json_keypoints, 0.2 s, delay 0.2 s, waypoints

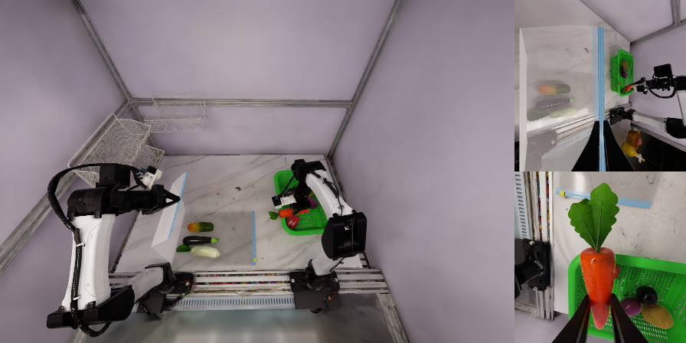R 250 -228 178, -15 14 -98, 97 20 -12, 26. L 205 219 351, 41 -60 -68, 2 -75 67, 3. Camera -122 -47 911, 63 -3 -78, -2 -100 2
{"right": {"points": [267.8, -244.3, 295.0, 227.3, -232.2, 180.4, 271.9, -223.2, 174.8]}, "left": {"points": [155.2, 290.9, 432.8, 205.1, 210.3, 358.3, 204.7, 227.4, 343.1]}}

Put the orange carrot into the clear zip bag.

{"right": {"points": [279.2, -181.8, 305.3, 243.6, -171.0, 189.9, 277.9, -164.8, 185.3]}, "left": {"points": [152.2, 290.7, 434.3, 202.6, 210.8, 359.6, 202.5, 225.7, 346.3]}}
